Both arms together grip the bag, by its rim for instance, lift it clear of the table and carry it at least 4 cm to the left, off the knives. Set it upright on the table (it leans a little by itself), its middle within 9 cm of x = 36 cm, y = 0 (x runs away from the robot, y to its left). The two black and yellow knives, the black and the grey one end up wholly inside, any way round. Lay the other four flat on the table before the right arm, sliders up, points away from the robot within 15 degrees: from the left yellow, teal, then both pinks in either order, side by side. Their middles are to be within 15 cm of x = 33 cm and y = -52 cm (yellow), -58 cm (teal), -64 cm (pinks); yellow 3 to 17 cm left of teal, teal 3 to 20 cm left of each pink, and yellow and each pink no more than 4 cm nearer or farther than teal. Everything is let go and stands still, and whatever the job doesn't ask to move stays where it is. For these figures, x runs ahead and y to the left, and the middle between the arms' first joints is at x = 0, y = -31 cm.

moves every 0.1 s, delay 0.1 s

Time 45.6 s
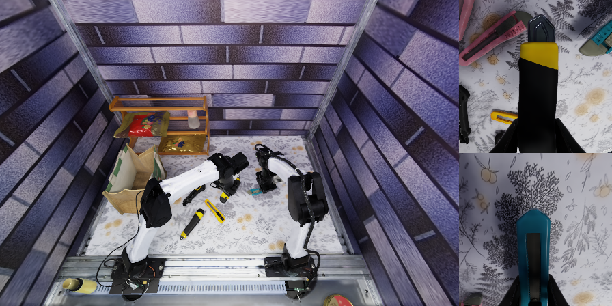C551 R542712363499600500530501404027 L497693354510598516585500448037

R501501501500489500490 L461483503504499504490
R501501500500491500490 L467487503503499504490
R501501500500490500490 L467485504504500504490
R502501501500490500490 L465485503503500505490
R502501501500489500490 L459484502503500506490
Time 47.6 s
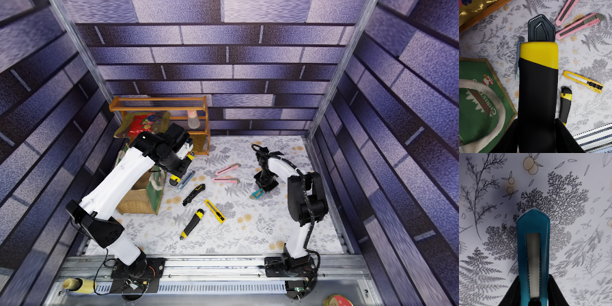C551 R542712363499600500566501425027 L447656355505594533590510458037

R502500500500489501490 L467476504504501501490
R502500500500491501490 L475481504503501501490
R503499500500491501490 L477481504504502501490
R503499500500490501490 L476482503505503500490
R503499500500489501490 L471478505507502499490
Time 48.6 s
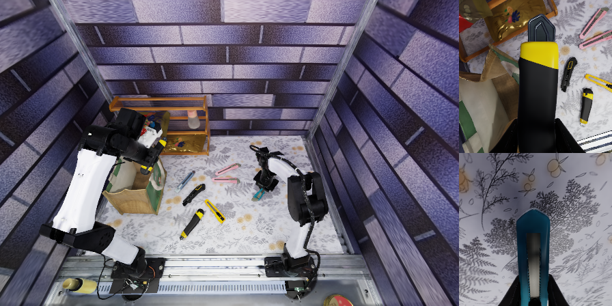C551 R542712363499600499581501441027 L423637357504588548592515465037

R505499500500485501490 L467497512506502501490
R505499499500484501490 L466503514506502501490
R505499499500483501490 L468513517506502501490
R505498499500483501490 L472522519506503502490
R505498499500483501490 L473526520506503502490
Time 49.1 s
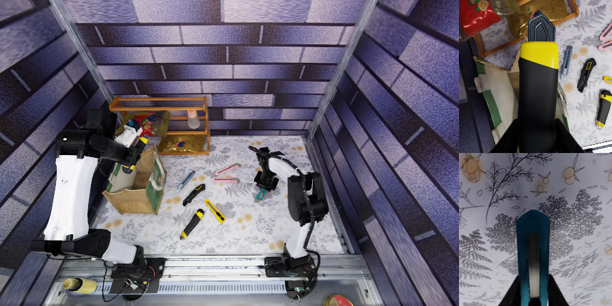C551 R543712363499600499590501456027 L408640356500586551594517470037

R505498499499483501490 L479530521505503502490
R505498499500482501490 L485533522504504503490
R505498499500482501490 L489538522503504503490
R505498500500482501490 L490540521502503503490
R505498500500483501490 L490541520503502503490
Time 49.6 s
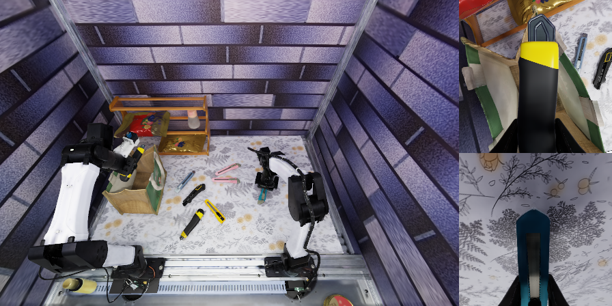C551 R543712363499600498597501478027 L401657357498588548593519469037

R505498500500483501490 L490540519503502503490
R506499501501484501490 L490541519502502504490
R507500501501486501490 L489541519501501504490
R509501502501487501490 L489542519500501504490
R510505502501489501490 L487544518499501503490
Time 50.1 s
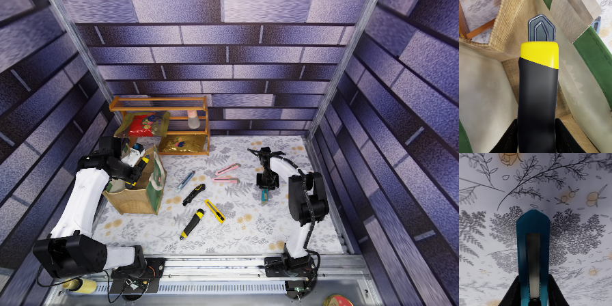C551 R544712364499600498600501493027 L399672358497590544593519468037

R510508502501491501490 L487547518498500503490
R510511501501493501490 L487551518496500503490
R508514500501495501490 L488552517495500503490
R507516499500497501490 L487552516496500503490
R505517499 L487551514496499504490
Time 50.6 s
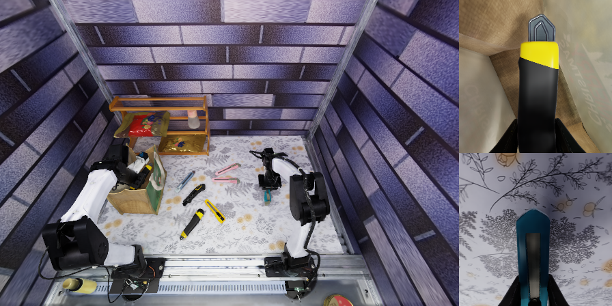C551 R547715364499600499600501500027 L396689360496593538593517467037

R504518499 L487552512496498504490
R504518499 L488550510496498504490
R504518498 L489549507496498503490
R504516497498499501490 L490543503496498502490
R503514496497499501490 L492538500495498502490
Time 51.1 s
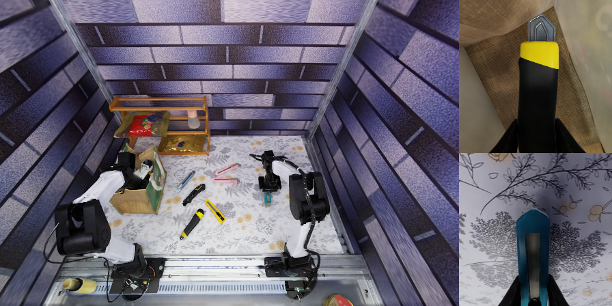C551 R547718364499600500600501501027 L394705361493595531593517468037

R503512496497499501514 L494527500497499502514
R503510496497499501514 L495520500498499501510
R503509496498499501512 L496515500498499501509
R503509496 L497514499
R503509496 L497515497497500501500
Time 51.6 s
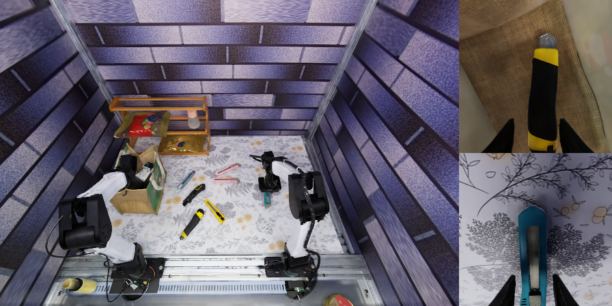C551 R548719364499600500600501501040 L393708362492595531593518468046

R502507497 L498515497497500500500
R501505498 L498514496497500500500
R500493494497500501500 L503498492496501499500
R500483489494500500500 L507481488497502497500
R500468495497500500500 L511458488500503497500
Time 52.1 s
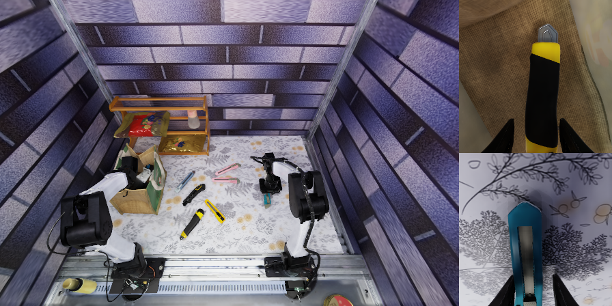C551 R549721362500600496600500502040 L392712360493596526593516468046

R498454505502500501500 L512437492504504497500
R498461507504500501500 L513431495508505497500
R499470503504501501500 L514438494507504496500
R500482498 L514452489504504496500
R500487498 L513469490501504497500
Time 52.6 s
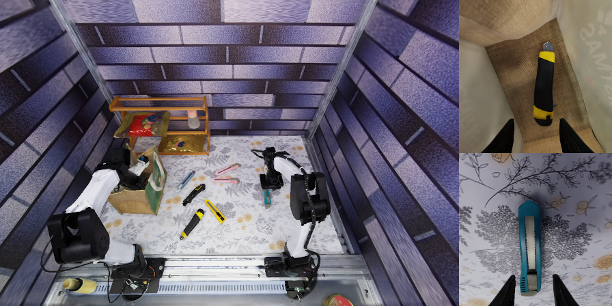C551 R549713364500600496600500502040 L394690359494593535593518468046

R499487500 L512471494503503497500
R499487500 L511472497504503498500
R499488502 L510468500506503498500
R499490503 L509468501507503498500
R499495503 L509472501506503498500
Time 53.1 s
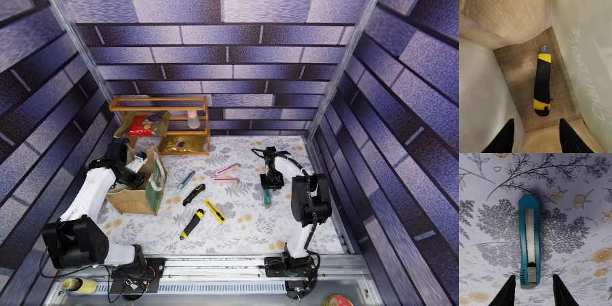C551 R549710363500600498600501502040 L395682359494592538593519468046

L509476500505502498500
L509478500505502498500
L509479500505502498500
L508478500506502498500
L508477500506502498500
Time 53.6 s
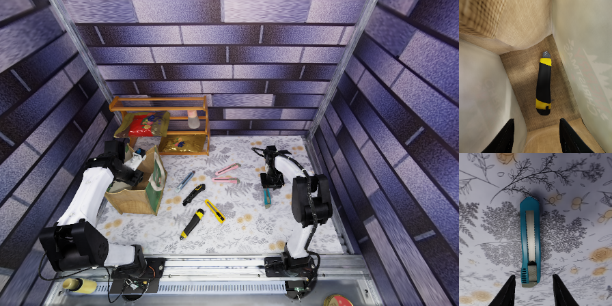C551 R549709364499600498600501502040 L396678359494591541593520468046

L508479500505502498500
L508482500505502498500
L508485500504502498500
L508487499503502498500
L508487499503502498500
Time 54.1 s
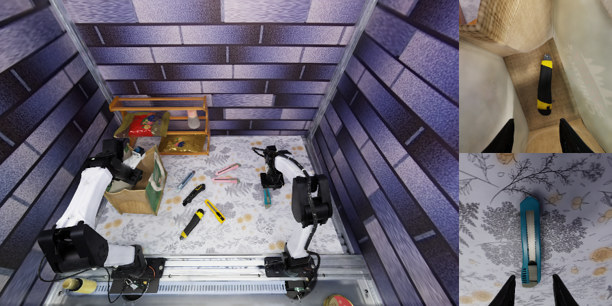C551 R549709364499600498600501501040 L396677360494591542592521468046

L508487499503502498500
L506488500503501498500
L504492500
L502498500
hold
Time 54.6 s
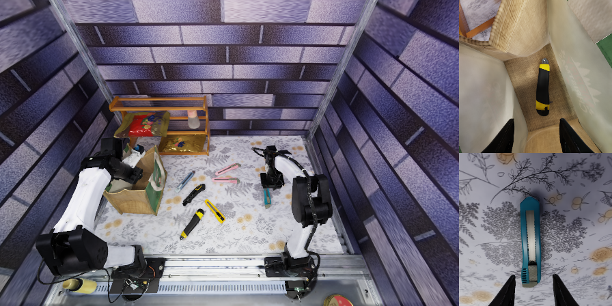C551 R549709364499600498600501501040 L398673360496589545592520467046

hold
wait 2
R493500502499495503500 L503490494499500499500
R487499505499491505500 L507479488497501498500
R482497509499486507505 L509464489499501498500
R479499509498482507505 L510458491501500498500
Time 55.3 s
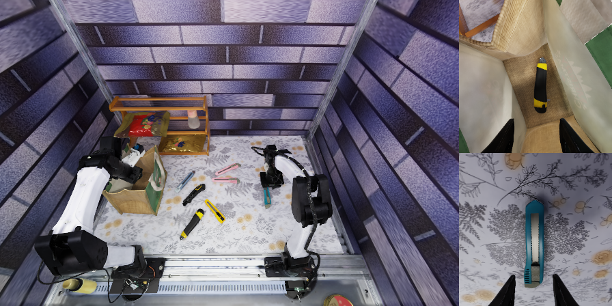C551 R547708366495600500600505505042 L399667358498589545592519467046

R480501507497482507500 L510464492500500498500
R476501507498478507500 L515475495499500499500
R472499509499475508500 L520483499498500500500
R469498511500473509505 L529499503495501501500
R468498512501472510505 L531509505494500502500
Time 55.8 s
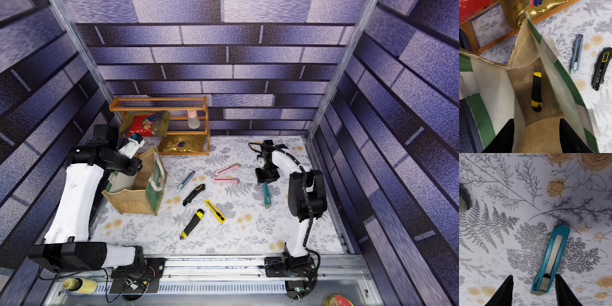C551 R539706372487599500595513528047 L408652358501587550591519464046

R469499511501472510505 L532516504492499502500
R469499511501471510500 L532517504492498502500
R468499511502471510505 L532516505493498502500
R467499511503471510500 L533515505494498502500
R467500509503471510500 L532515506494499502500
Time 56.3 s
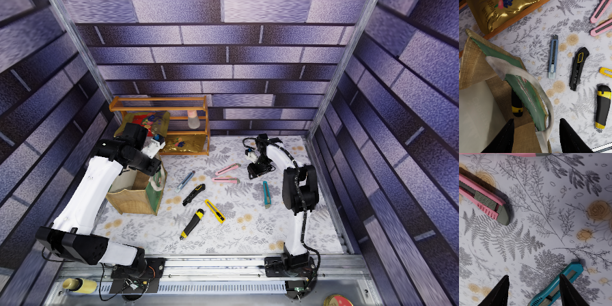C551 R528704380476597499580520556055 L426658359505591541589514456046

R468500510503472510500 L532515508495499502500
R468500510504472510505 L528521509496499501500
R468500509505472510505 L525526510496499501500
R467500509505472511506 L518533510496500501500
R466500509506472511500 L515542510496500501500
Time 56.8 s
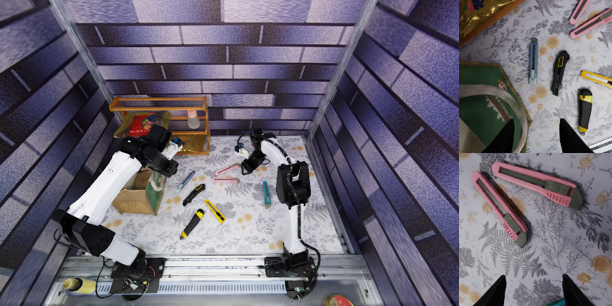C551 R518702388465594499557522579061 L439664360508593535587510452046

R466500510507472511500 L513549509495501501506
R467501509507473511500 L513549509495502501506
R467504510508473511500 L515548509496503500506
R467507511509473511500 L516548508495503500500
R468513511510473511500 L516548507495504500500
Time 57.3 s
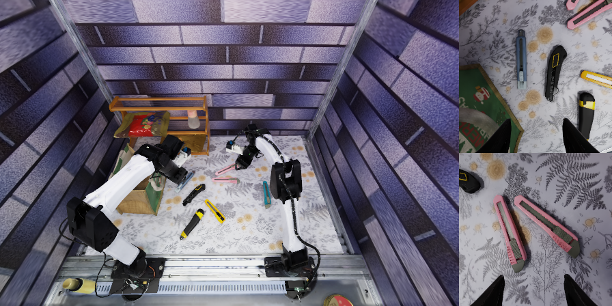C551 R508701395455589500529515595063 L444682360508596527586507449054

R468516511510474511500 L516548507495504500500
R470517509510475510500 L514546506495504500505
R473515509510478510500 L512542505496504500505
R476513507509481509500 L510536504497503499500
R481509503506486507500 L506526503498502500500
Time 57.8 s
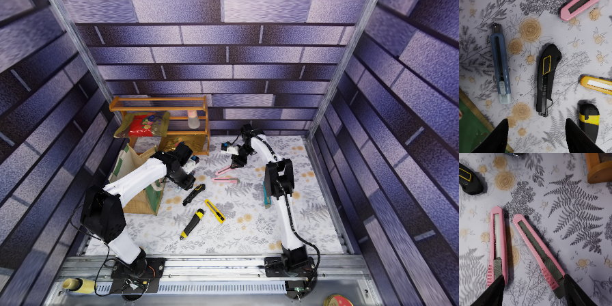C551 R500706401447584498502504600063 L450697361510598520584503445059

R484508501504489505500 L504523501497502501500
R486508499503491504500 L502522500497502502500
R487508499502492504500 L501524497496502502500
R488510498501492503500 L500524496495502502500
R488510499500493503500 L499522496495502503500
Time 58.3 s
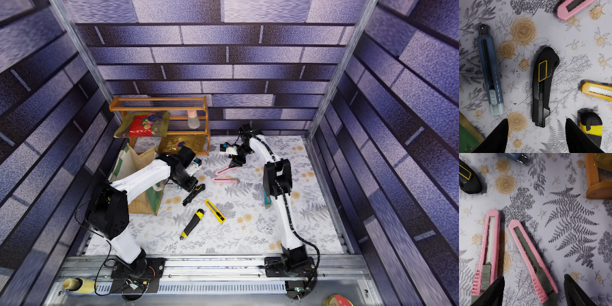C551 R498706403445583499496498600063 L451701362511598518583501444059

R489511497500493503500 L499521496496502503500
R489511495499494502500 L499521495496502503500
R490510494499494502500 L499521495496503503500
R490510494498495502500 L498519496496502503500
R491510494498495502500 L497517496496502503500
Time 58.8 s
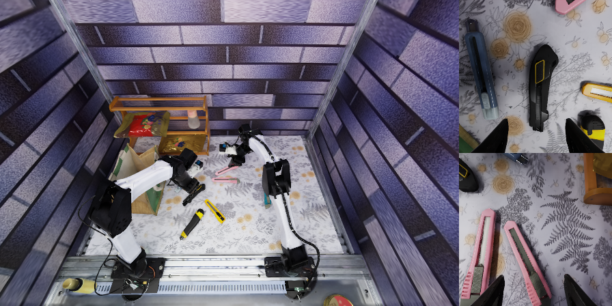C551 R497706404444583500492495600063 L452705361510598516583501444059

R491509494497496502500 L496514496497502502500
R491509493497496502500 L497513496497502502500
R491509493497497502500 L496513496497502502500
R493508493497497501500 L496512497497502502500
R496506494498498501500 L496511497497501502500
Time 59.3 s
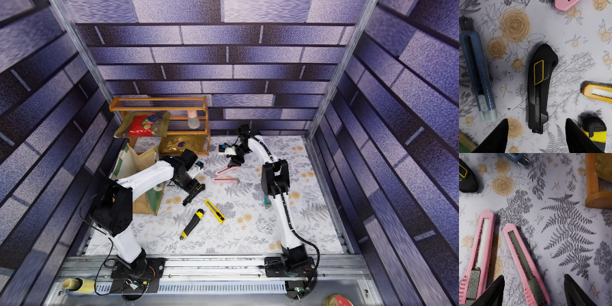C551 R495708404443582498490495599063 L452706361510598515582500443059

R499504496 L497507498
R501502499 L499503499
hold
hold
hold
hold
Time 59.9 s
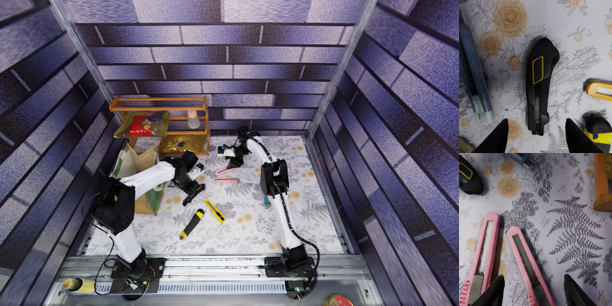C551 R494709402442582496488497599063 L451708360509599513581500442059

hold
R501498501
R501498500
R500508500499500499500 L503510505502500500500
R499518501498500498500 L506519509504500499500
R499525501497500498500 L505527508503499499500
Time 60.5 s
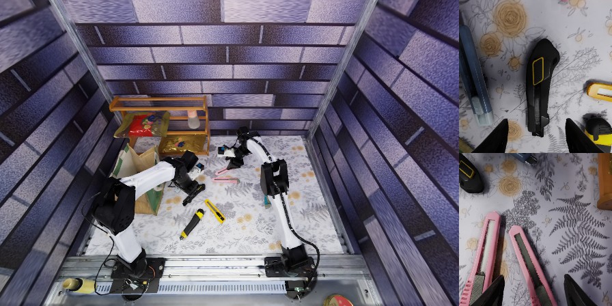C551 R494710402443582495488498599063 L452710361509599513581500442059

R500532501496500497500 L503527505502499500500
R500529501497500497500 L502520504
R500522502498500498500 L502514503502499500500
R499514503 L501509502
R499511503 L501507502501499501500
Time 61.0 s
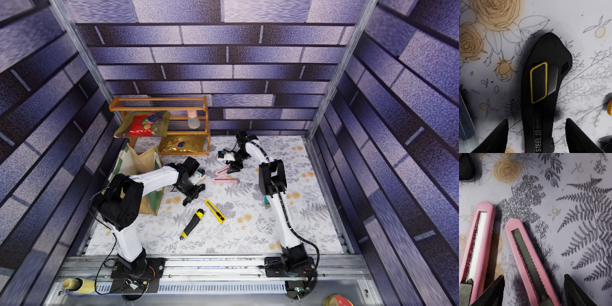C551 R495719401444582491488503599063 L452719361509599513581500442059

R499508503 L500504501500499501495
R500508502 L500502501500499501495
R500508501
R500508500 L501499502
R500508500 L500499502
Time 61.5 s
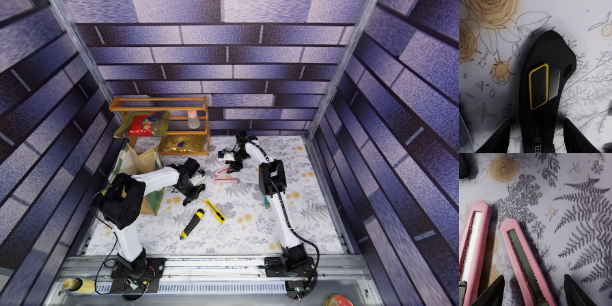C551 R494720402444582491488502599063 L452721360509599512581500442054

R500508500 L500499502
R500507500499500498460 L501498502501499500460
R500506500499500498460 L501498502501499500460
R500502501500500498460 L501499501501500500466
R501501499500500498473 L500499502501500500470
R501500499500500498473 L500499502501500500470
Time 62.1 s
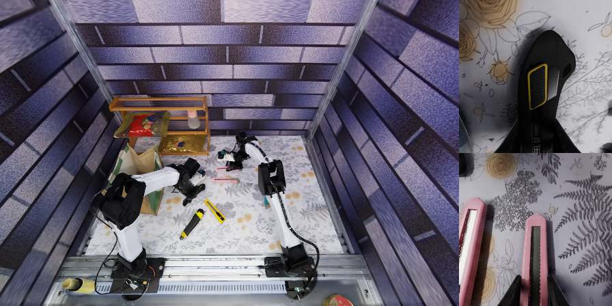C551 R494721402444582491488502599028 L452721360509599512582500442031

R501501499500500498473 L500499502501500500470
R503494495499500498490 L497485495498500501490
R504488492498500498490 L494473489495500503490
R505485490498500498490 L493468487494500503490
R505481490 L496463492498500501490
R505478491 L498464495
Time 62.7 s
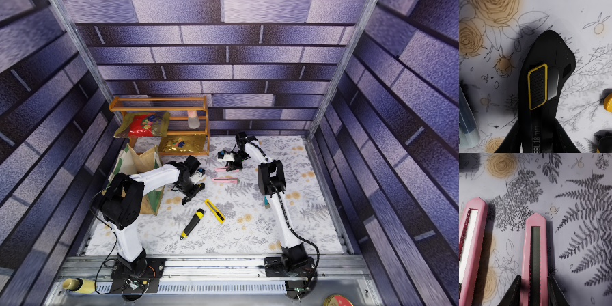C551 R494721402445583490488504599028 L451716359506599509582500442031

R504475493 L500466499502500499490
R504473495 L501469501503500498490
R502471497502500501490 L500473500503500498490
R501470500504500502490 L500476500
R500469501505500503490 L501477501
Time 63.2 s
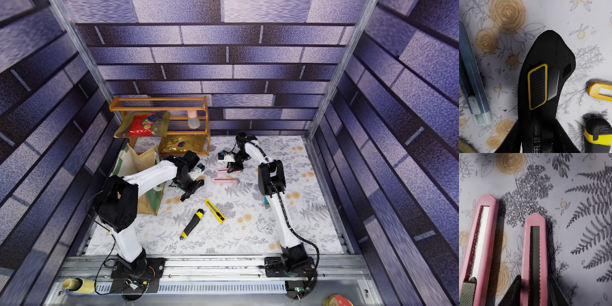C551 R496721399448584487488508599028 L452708361507599510582500442031

R500468501505500503490 L501478501503500498490
R499467501505500504490 L501478501503500498490
R499466502505500504490 L500478500503500498490
R499467502505500504490 L501479501503500498490
R498468503505500504490 L501481500503500498490
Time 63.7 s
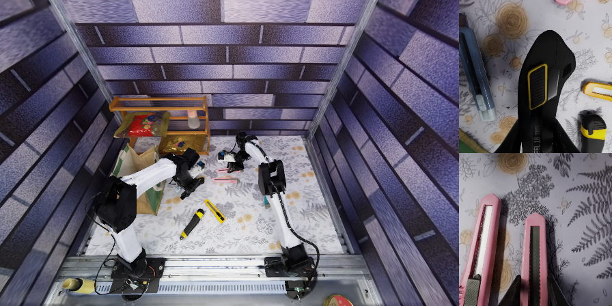C551 R496720399448585487488508599028 L452705361508599511582500442031

R498468503505500504490 L500484499
R498468504505501504490 L500485499
R498468504506500505490 L500485499
R497468505506500505490 L500485499
R497471504506500505490 L500487500
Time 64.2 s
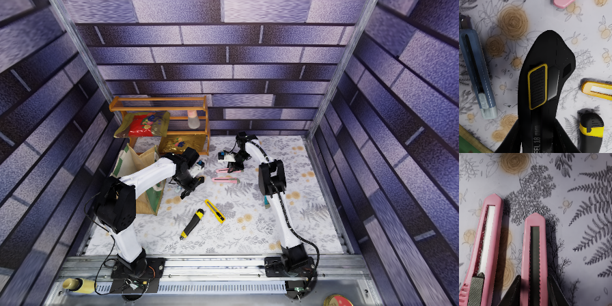C551 R496717399448585488488507599028 L452703361508599512582500442031

R498479503504500504490 L500492500
R498491501501500503490 L500498500
hold
R499506500
R499506500
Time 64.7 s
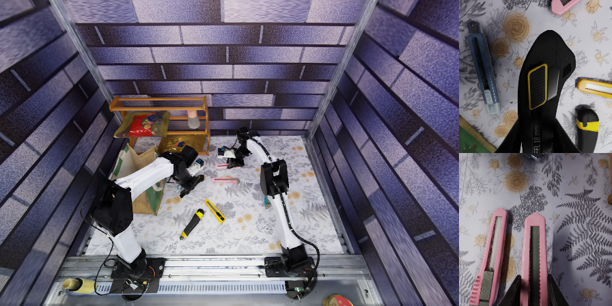C551 R495710399445583492488502599028 L452701361509599514582501442031

R500507500
R500507500
R500507500
R500507500
R500507500
R501506501
R500503501
